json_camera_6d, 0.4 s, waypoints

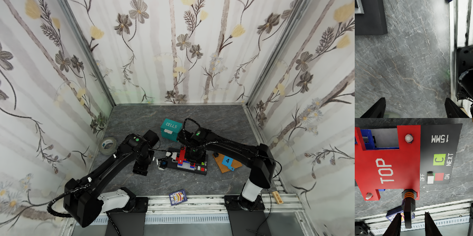R 89 239 792, -1 65 76, 97 18 -14, 31. L -164 255 759, -2 64 77, -20 75 -63, 80. Camera 908, 0 -63 -78
{"right": {"position": [0.089, 0.239, 0.792], "rotation": [0.225, -0.737, 0.637, 0.974, 0.180, -0.137], "gripper": 0.031}, "left": {"position": [-0.164, 0.255, 0.759], "rotation": [0.980, 0.163, -0.114, -0.198, 0.751, -0.630], "gripper": 0.080}}

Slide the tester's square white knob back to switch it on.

{"right": {"position": [0.087, 0.216, 0.771], "rotation": [0.226, -0.749, 0.623, 0.974, 0.182, -0.134], "gripper": 0.032}, "left": {"position": [-0.164, 0.255, 0.759], "rotation": [0.980, 0.163, -0.114, -0.198, 0.751, -0.630], "gripper": 0.080}}
